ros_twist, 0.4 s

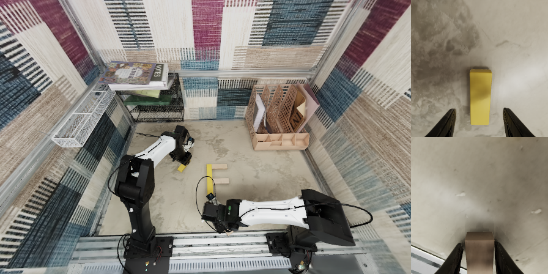R 93 -10 17, 14 9 -99, 54 -84 0, 39. L 392 179 53, 13 -9 -99, -55 -83 0, 57. Camera -43 58 797, 63 -1 -78, -3 -100 -1

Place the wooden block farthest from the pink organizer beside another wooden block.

right_twist: {linear: {x: 0.006, y: -0.004, z: 0.083}, angular: {x: 0.00, y: 0.00, z: -0.03}}
right_gripper: {position: 0.018}
left_twist: {linear: {x: 0.000, y: 0.000, z: 0.000}, angular: {x: 0.00, y: 0.00, z: 0.00}}
left_gripper: {position: 0.058}
